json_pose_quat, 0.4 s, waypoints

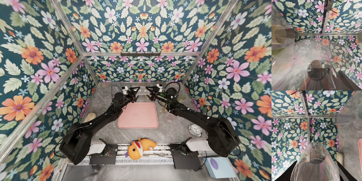R 365 -29 293, 54 84 -4, -4 -2 -100, 64. L 361 41 291, 66 -75 0, 0 0 100, 78. Camera -46 64 803, 63 0 -78, -1 -100 0
{"right": {"position": [0.365, -0.029, 0.293], "rotation": [0.666, -0.690, 0.210, -0.190], "gripper": 0.064}, "left": {"position": [0.361, 0.041, 0.291], "rotation": [0.660, 0.662, 0.252, 0.250], "gripper": 0.078}}

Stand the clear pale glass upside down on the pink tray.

{"right": {"position": [0.367, -0.026, 0.293], "rotation": [0.669, -0.689, 0.204, -0.190], "gripper": 0.054}, "left": {"position": [0.361, 0.041, 0.289], "rotation": [0.657, 0.665, 0.256, 0.247], "gripper": 0.093}}
